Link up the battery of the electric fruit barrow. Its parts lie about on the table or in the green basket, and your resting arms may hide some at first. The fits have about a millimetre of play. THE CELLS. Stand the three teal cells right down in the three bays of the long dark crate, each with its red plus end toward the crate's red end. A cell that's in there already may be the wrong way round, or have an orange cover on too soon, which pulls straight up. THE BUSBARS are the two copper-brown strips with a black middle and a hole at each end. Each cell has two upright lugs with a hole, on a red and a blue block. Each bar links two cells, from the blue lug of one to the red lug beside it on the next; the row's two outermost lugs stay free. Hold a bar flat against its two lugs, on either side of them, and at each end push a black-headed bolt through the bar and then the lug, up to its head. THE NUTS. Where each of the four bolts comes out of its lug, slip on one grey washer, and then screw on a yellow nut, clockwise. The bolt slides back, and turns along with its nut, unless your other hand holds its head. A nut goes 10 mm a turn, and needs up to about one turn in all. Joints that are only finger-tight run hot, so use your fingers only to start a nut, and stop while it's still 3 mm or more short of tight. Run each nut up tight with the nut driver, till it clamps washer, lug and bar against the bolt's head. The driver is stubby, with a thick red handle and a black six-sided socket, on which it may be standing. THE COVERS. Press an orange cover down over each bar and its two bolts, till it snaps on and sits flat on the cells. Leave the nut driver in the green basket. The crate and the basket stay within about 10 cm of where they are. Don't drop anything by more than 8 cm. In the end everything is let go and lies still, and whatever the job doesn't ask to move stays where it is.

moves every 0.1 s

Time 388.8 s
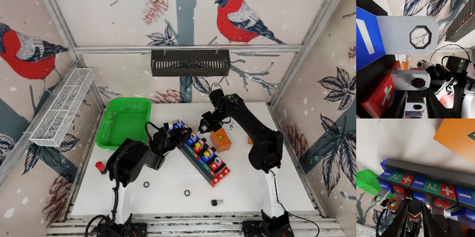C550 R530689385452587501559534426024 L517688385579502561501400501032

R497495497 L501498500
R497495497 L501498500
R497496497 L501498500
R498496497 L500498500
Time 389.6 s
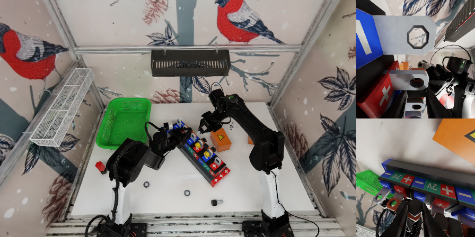C550 R530689385453588503558534426024 L517688385579501561501400500032

R498498498
R498498498
R498498498
R498498498
R498498498
R498499498
R498499498
R498499498
R498499498
R498499498
R498499498
R498499498
R498499498
R498499498
R500498499
R501497500
R500497499498501501490
R499496498497503501490
R498496498500499501490
R497496497502495501490
R496497497500499501490
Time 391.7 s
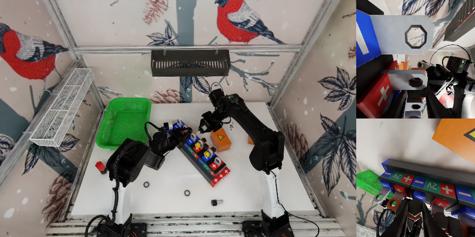C550 R530688385453588503558534426024 L517687385580500561501400500032

R494497496497505501490
R493497495500499501490
R492498494503493501490
R490498493501497501490 L499502501
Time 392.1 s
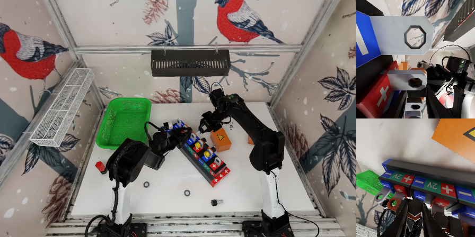C550 R530688385452588503558534426024 L516687385579500561500400500032

R488498491497504501490 L500502501
R486499489499499501490
R484499488503492501490
R482499487501495501490 L499502501
